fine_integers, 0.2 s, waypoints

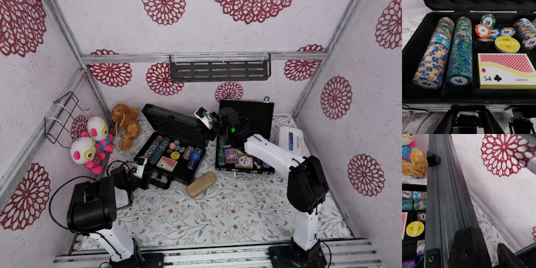R 493 35 245, 68 61 -41, 73 -60 33, 65. L 381 305 40, 80 -37 -47, -42 -91 0, 35. Camera -95 71 868, 65 -3 -76, -5 -100 0
49281,3481,24529,-21176,-12969,-15794,6506,38099,30491,3965,24618,-5486,14726,3519

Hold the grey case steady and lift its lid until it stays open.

51875,2323,23550,-21386,-10303,-13929,6042,38098,30661,3771,24744,-5399,14654,1968
